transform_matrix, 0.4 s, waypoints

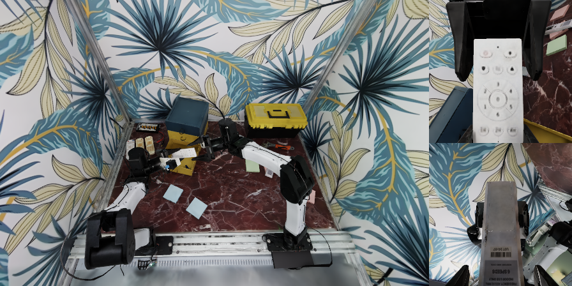R 321 123 255, -22 96 -19, -63 -28 -73, 62. L 328 180 226, 54 -83 -13, -62 -29 -73, 40. Camera -113 76 901, 60 -6 -80, -3 -100 5
right matrix: 0.750 -0.625 -0.217 0.321 0.039 -0.284 0.958 0.123 -0.661 -0.727 -0.189 0.255; gripper: 0.062
left matrix: -0.571 -0.618 0.541 0.328 -0.475 -0.289 -0.831 0.180 0.670 -0.732 -0.128 0.226; gripper: 0.040

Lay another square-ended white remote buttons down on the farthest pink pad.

right matrix: 0.750 -0.628 -0.207 0.321 0.026 -0.285 0.958 0.123 -0.661 -0.724 -0.197 0.254; gripper: 0.000
left matrix: -0.570 -0.620 0.540 0.328 -0.474 -0.289 -0.832 0.180 0.671 -0.730 -0.129 0.226; gripper: 0.000
